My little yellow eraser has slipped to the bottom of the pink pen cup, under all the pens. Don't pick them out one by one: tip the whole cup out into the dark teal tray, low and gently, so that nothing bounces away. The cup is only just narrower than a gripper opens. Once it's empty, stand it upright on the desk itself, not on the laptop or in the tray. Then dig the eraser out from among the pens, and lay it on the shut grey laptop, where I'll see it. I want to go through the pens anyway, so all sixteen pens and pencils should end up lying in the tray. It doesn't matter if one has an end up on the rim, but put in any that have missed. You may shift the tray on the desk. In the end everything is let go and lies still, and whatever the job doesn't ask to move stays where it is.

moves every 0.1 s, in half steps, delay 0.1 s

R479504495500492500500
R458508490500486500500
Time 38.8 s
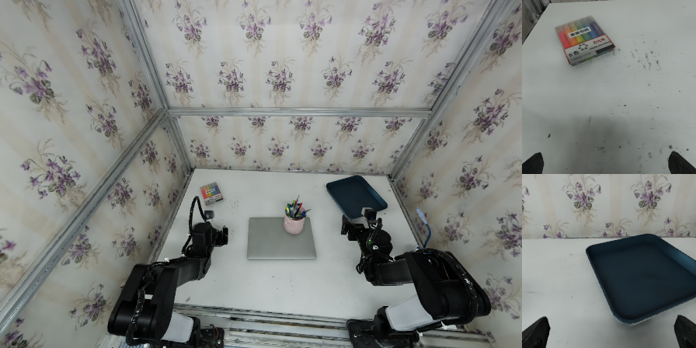C547 R594690370502519598600502497094 L446701364496552585600506501095

R433512484498478498500
R414510481500472498500
R418504482502472500500
R420504482502472500500
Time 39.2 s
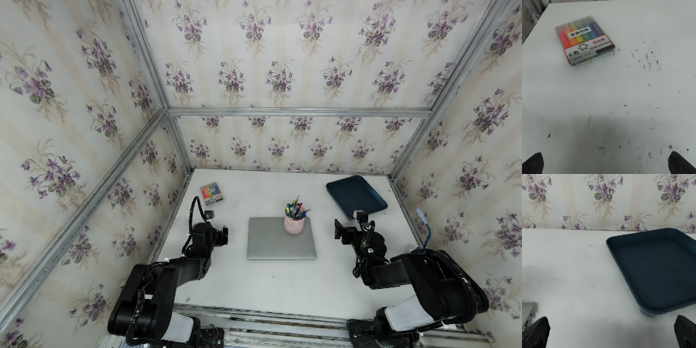C547 R582693367490523597600502510094 L446701364496552585600506501095

R416504480504472499500
R414504481504472499500
R414504479504470499500
R416500480504472499500
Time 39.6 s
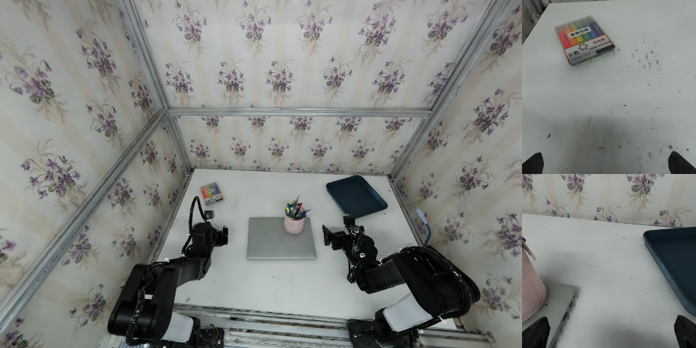C547 R569696364476525594597502525094 L446701364496552585600506501095

R416498482506472499500
R419500484506472499500
R427496489506476499500
R434488494508478501500
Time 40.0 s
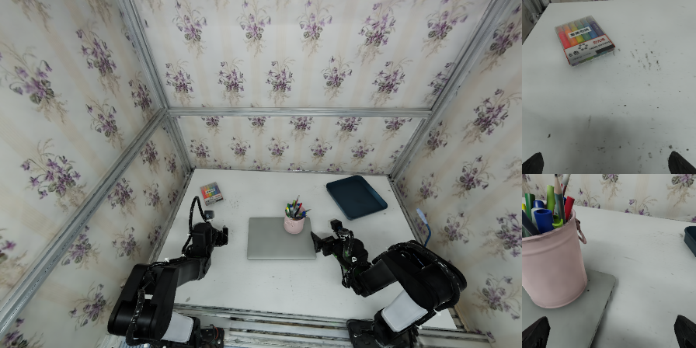C547 R556700360463528589592501538094 L446701364496552585600506501095

R443480498510482502500
R456482501509486503500
R462484500509488503500
R466484501509488503500
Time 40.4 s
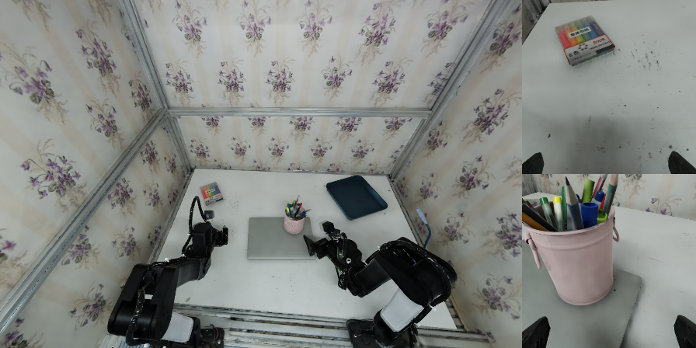C547 R550700358456527586589501545094 L446701364496552585600506501095

R468486501507488503500
R468484503507490503500
R468482503509490503500
R468486501506490501500
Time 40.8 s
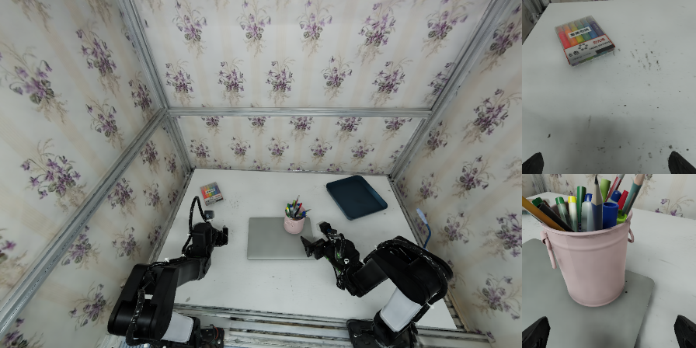C547 R546700358452527584587502549094 L446701364496552585600506501095

R474488502506492501500
R478486503506494501500
R484488504506496501500
R486488504506496501500
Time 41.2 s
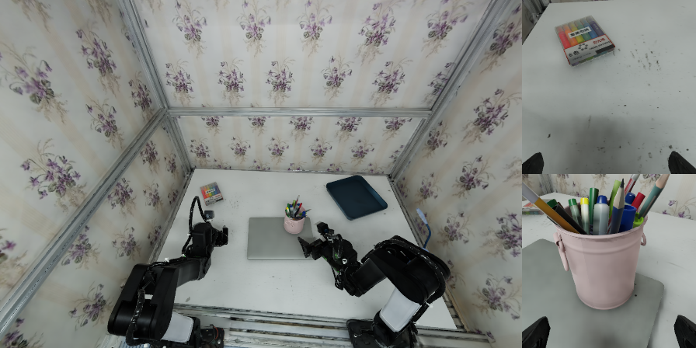C547 R544700357451526583586502551094 L446701364496552585600506501095

R489488506506496501500
R489486506506496501500
R491486505506496501500
R492490503
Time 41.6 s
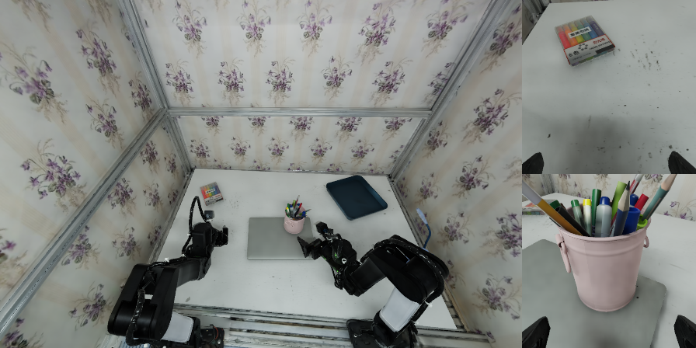C547 R543699358450525583586501552094 L446701364496552585600506501095

R496494501
hold
hold
hold
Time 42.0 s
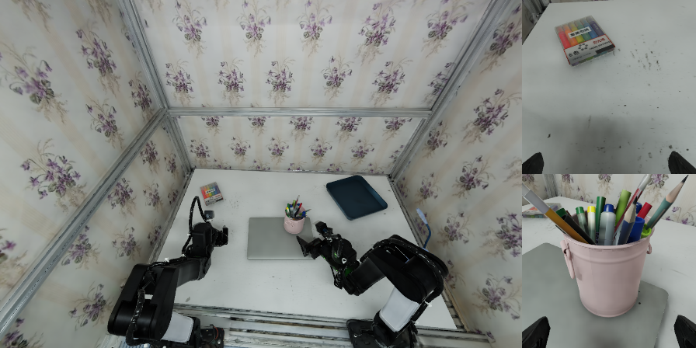C547 R543698358449524582585500553094 L446701364496552585600506501095

hold
R489508518502500502500
R477516536505498503500
R467520549507496505500
R465514552509494507500
R477500536509496507500
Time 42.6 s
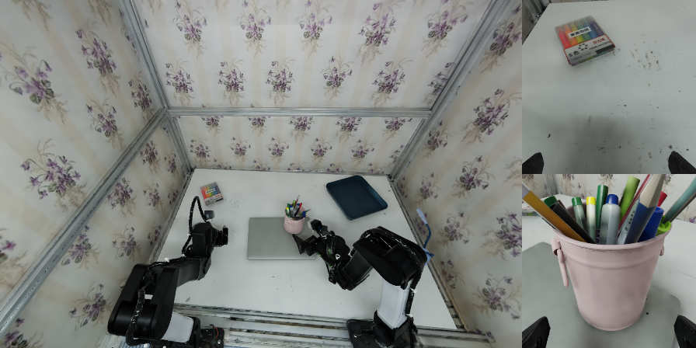C547 R538703364447523581584501555094 L446701364496552585600506501095

R482494531509498505500
R484494529507500503500
R483498533
R484504531
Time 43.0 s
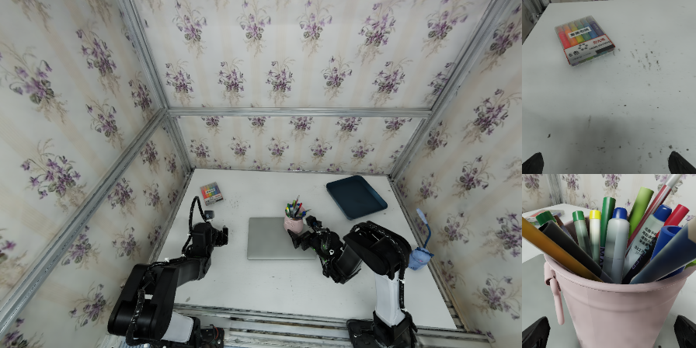C547 R533701370445517582583500556094 L446701364496552585600506501095

R491512524
R498520514493502497500
R502524512493502497500
R500526512491502495500
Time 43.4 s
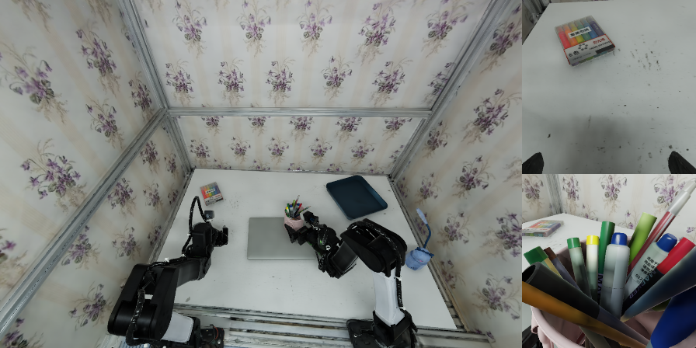C547 R531700373445514582583500556094 L446701364496552585600506501095

R498524514493502497500
R496520515493500497500
R496522515493502497500
R500522510493502497500
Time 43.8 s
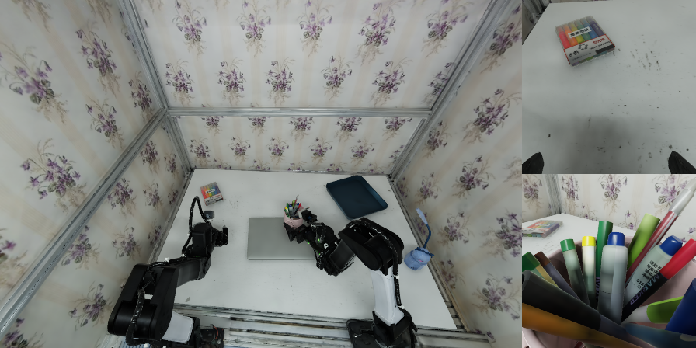C547 R530700376445513582583500556094 L446701364496552585600506501095

R503522506491502495500
R506522501491502495500
R506522499491502495500
R506518501493502497500
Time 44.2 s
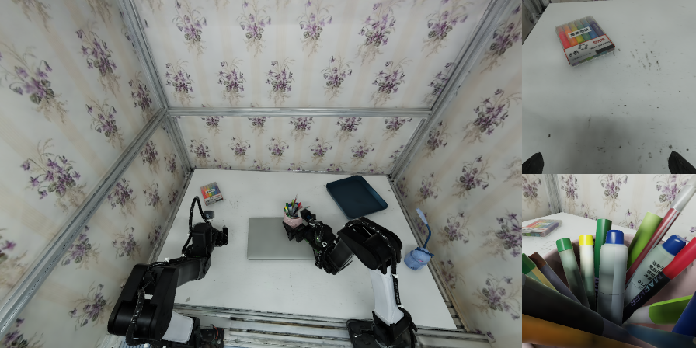C547 R529701376445514582583500556094 L446701364496552585600506501095

R506516501493502497500
R506514501
R504510499
R504506499
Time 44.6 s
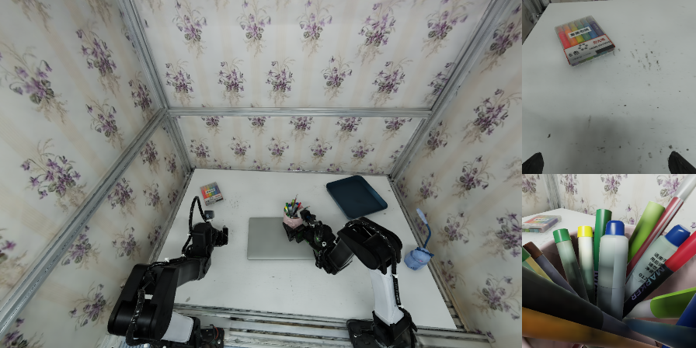C547 R530703376445517582583500556094 L446701364496552585600506501095

hold
hold
hold
R497496505507500505500
R493494509511500508500
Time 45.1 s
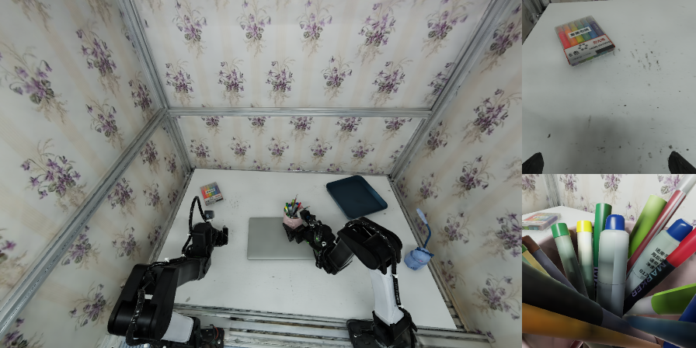C547 R530703376445518582583500556094 L446701364496552585600506501095

R493492509511500508494
R495482507511500508494
R497474507511500508487
R497476505509500507487
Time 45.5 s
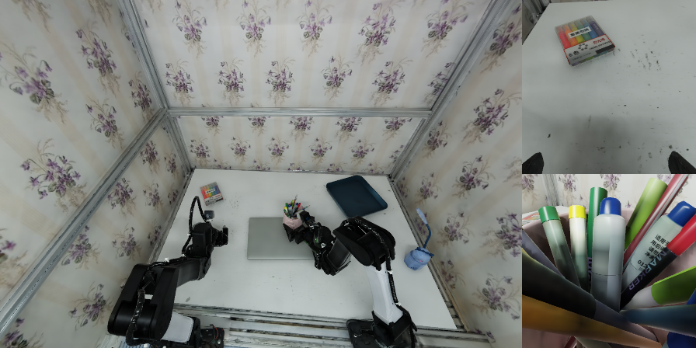C547 R529705377445516582583500555086 L446701364496552585600506501095

R497478505507500507487
R497478505507500505494
R497480505507500505494
R505456505507500503494
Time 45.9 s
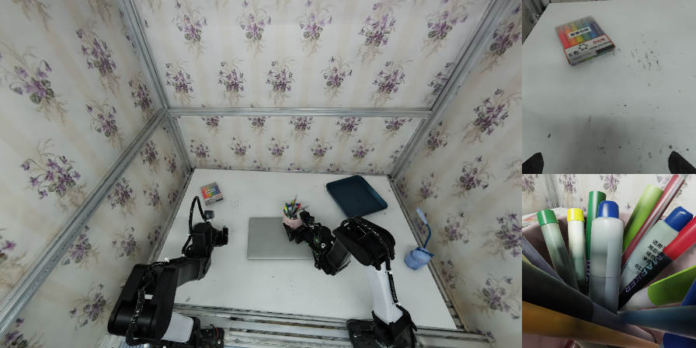C547 R529705377445515582583500555086 L446701364496552585600506501095

R511434508504500501504
R520404511503500495500
R530378514503500493500
R553384518500502484500
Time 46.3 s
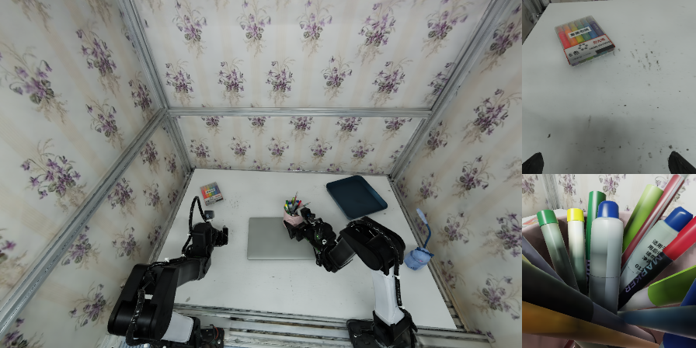C547 R531695378446515583584500555086 L446701364496552585600506501095

R570410520492502473500
R581456524484502464500
R584484524480500459500
R575502517480498461500
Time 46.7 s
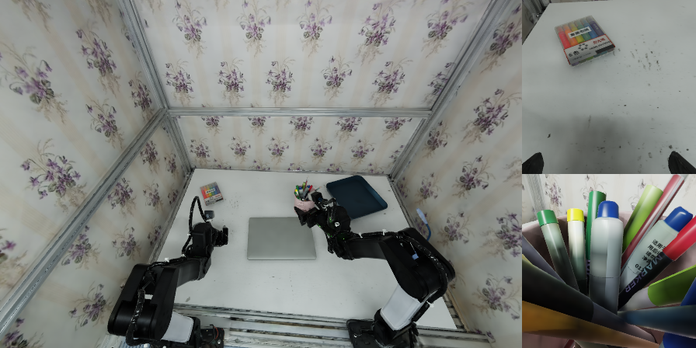C547 R544682384452523584586492551086 L446701364496552585600506501095

R575506513480496461500
R574496511482496462500
R571482514488494463500
R573472517491494465500
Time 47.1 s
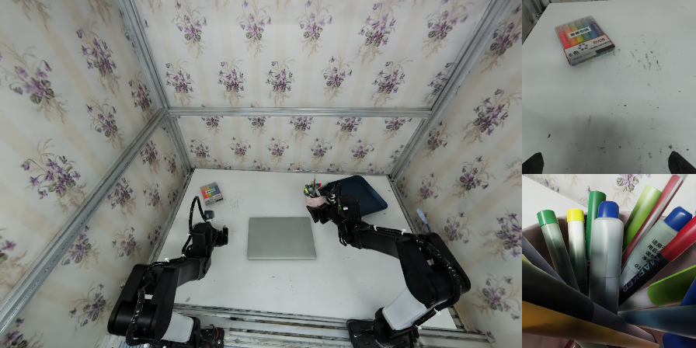C547 R558687388460543581585483551086 L446701364496552585600506501095

R575472517490494463500
R573474513491494465500
R575478513491494465500
R575486513489494465500
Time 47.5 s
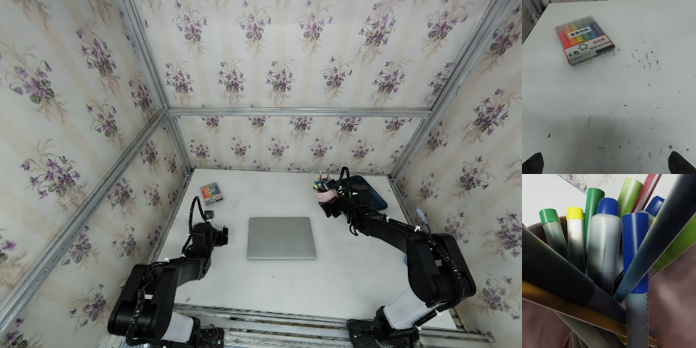C547 R571685392469554578582473551086 L446701364496552585600506501095

R573492513487494466500
R575500517484496464500
R579508516482496462500
R579508514482498464500
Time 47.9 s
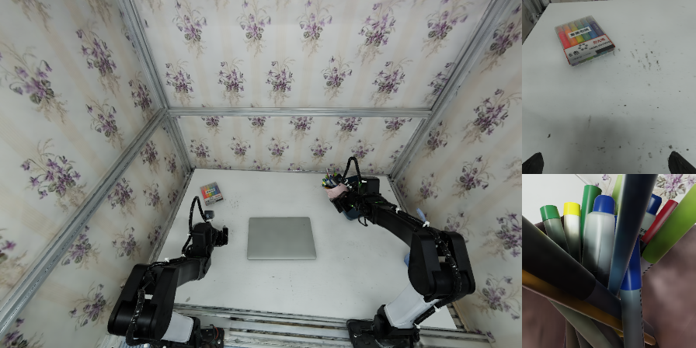C547 R583684396478562575577464553086 L446701364496552585600506501095

R585506513484498464500
R587504513484500462500
R583504514484500464500
R585504515484500464500
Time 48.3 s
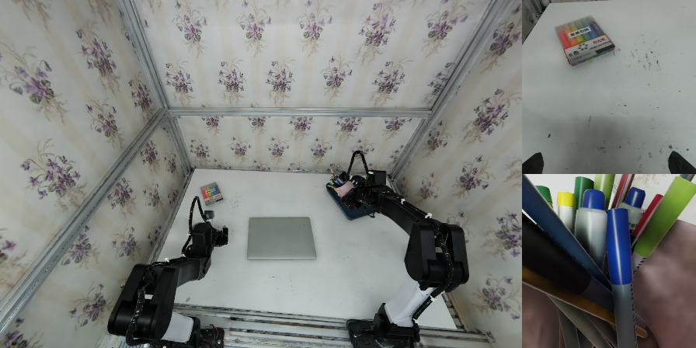C547 R597687400490571570571455555086 L446701364496552585600506501095

R587504515482500462500
R585504513482500464500
R583502512482500464500
R574500507483498468500
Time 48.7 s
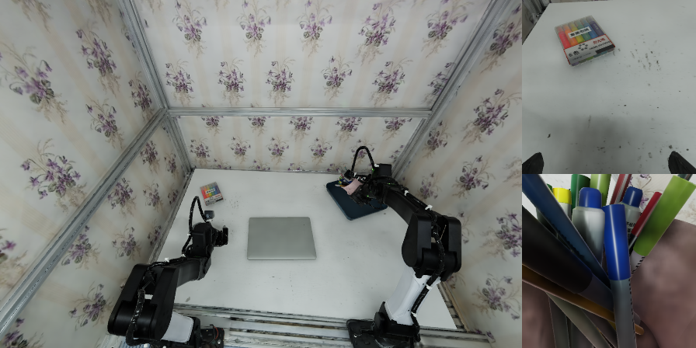C547 R610689405503576565564448557086 L446701364496552585600506501095

R565500504486498472500
R555498502486498476500
R542496498489498481500
R534492499489498483500
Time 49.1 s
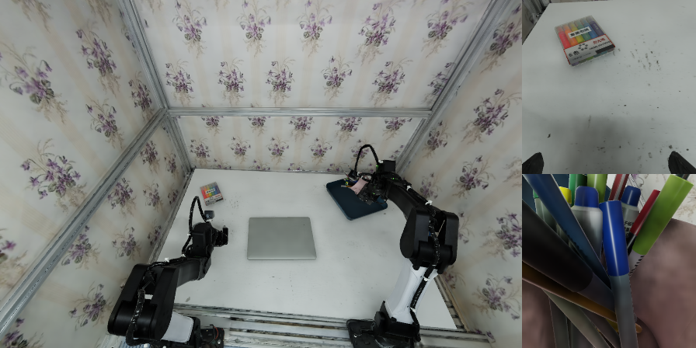C547 R618690407512578561558445560086 L446701364496552585600506501095

R530490497492500485500
R528490498494500487500
R528490496494500489500
R528490498493500491500
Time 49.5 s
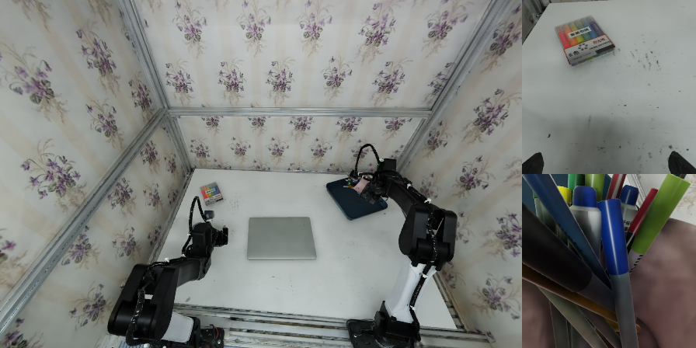C547 R622691408516579559555443561086 L446701364496552585600506501095

R526490500495500491500
R524488498495500491500
R517490493495500493500
R513488494495500495500
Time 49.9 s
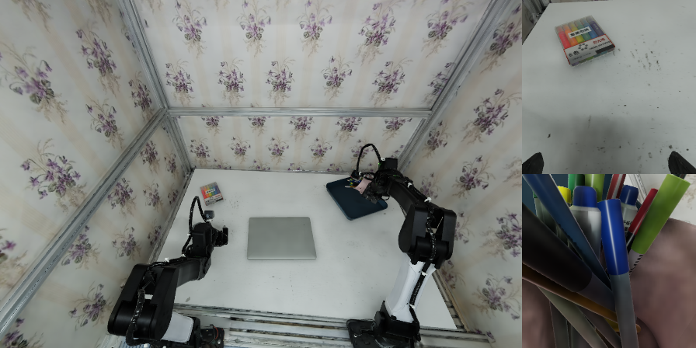C547 R624691409519579558553442562086 L446701364496552585600506501095

R509488495
R509486495
R509486493
R507486493
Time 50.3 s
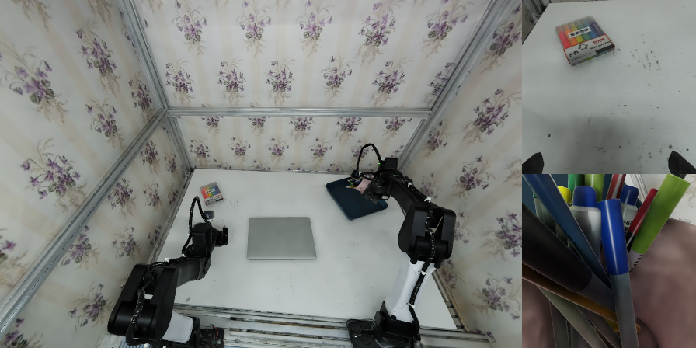C547 R625691409519580557553443562086 L446701364496552585600506501095

R507488495
R503490495
R501494496
R500494498
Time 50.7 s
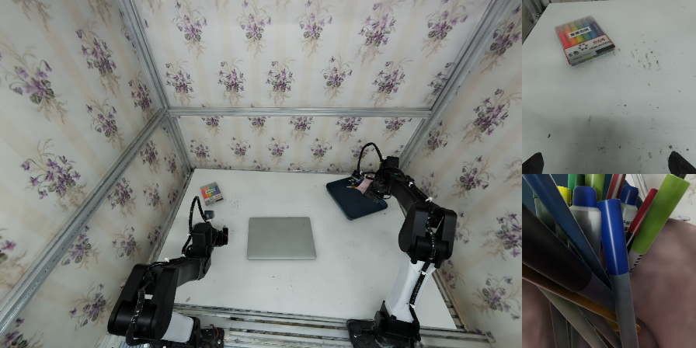C547 R625691408520580556552443563086 L446701364496552585600506501095

R500494498
R500494500
R500494500
R500494500
R500494500
R500494500
R500494500
R500494500
R500494500
R500494500
R500494500
R500494500
R500494500
R500494500
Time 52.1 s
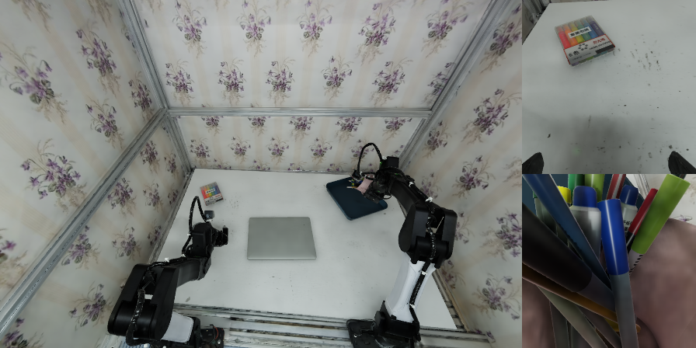C547 R625690408520581556552443563086 L446701364496552585600506501095

hold
hold
hold
hold
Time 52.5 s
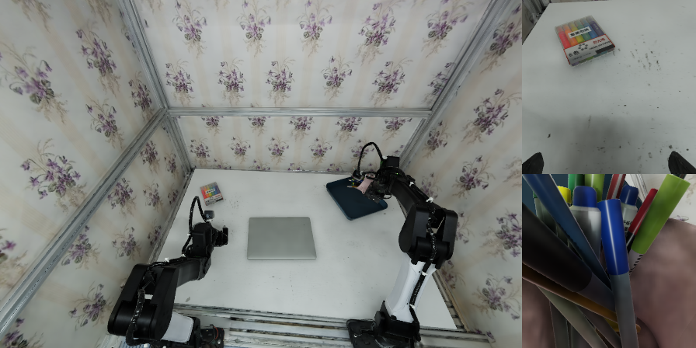C547 R626690408520580556552443563086 L446701364496552585600506501095

hold
R496514503495500491500
R495524505491500483500
R491542505484500472500
R483560511478498463500
R476572514471498458500
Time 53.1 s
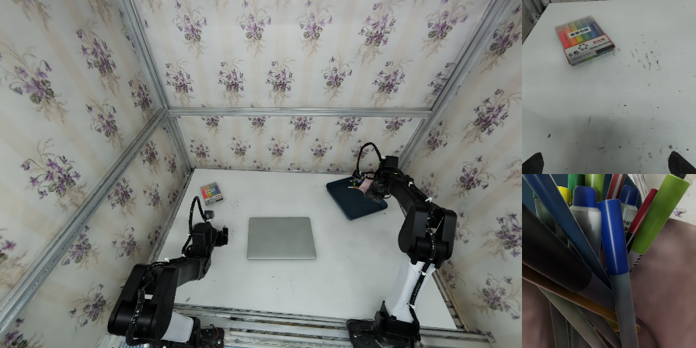C547 R626690408529579554547439564086 L446701364496552585600506501095

R478580513469498454500
R487564510469500454500
R497544505471502456500
R499528504471504456500
